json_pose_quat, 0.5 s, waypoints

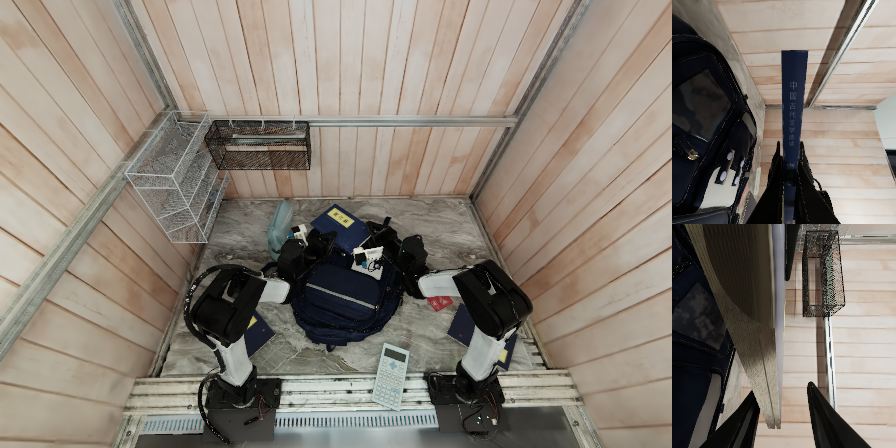R 436 -65 177, 82 57 -2, 2 1 100, 46. L 416 54 171, 73 -68 -3, 2 -2 100, 9. Camera -117 52 888, 63 -1 -78, -2 -100 0
{"right": {"position": [0.436, -0.065, 0.177], "rotation": [0.323, 0.332, 0.634, 0.620], "gripper": 0.046}, "left": {"position": [0.416, 0.054, 0.171], "rotation": [0.638, 0.657, 0.287, 0.279], "gripper": 0.009}}

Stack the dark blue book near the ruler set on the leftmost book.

{"right": {"position": [0.411, -0.102, 0.174], "rotation": [0.311, 0.360, 0.634, 0.610], "gripper": 0.093}, "left": {"position": [0.417, 0.054, 0.176], "rotation": [0.644, 0.652, 0.287, 0.280], "gripper": 0.000}}
